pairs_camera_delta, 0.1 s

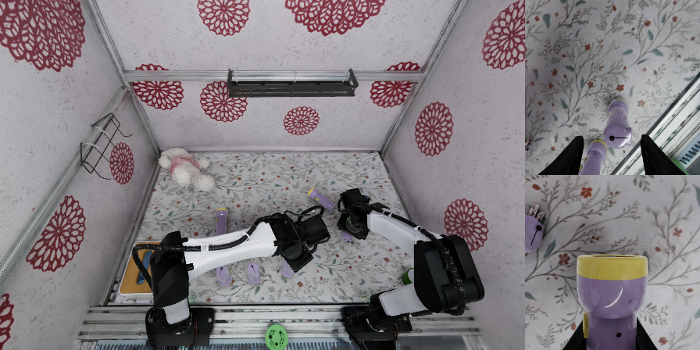R 331 202 908, 18 36 92, 86 40 -32, 35. L 100 243 745, 21 43 88, 58 67 -47, 59. Camera 888, 0 -64 -77

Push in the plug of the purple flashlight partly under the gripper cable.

R: position x=-24 y=-13 z=-22 rotation rx=-3.2 ry=-3.9 rz=+2.8 grip=-35 | L: position x=+16 y=-19 z=+3 rotation rx=+7.6 ry=+2.1 rz=-1.2 grip=+35
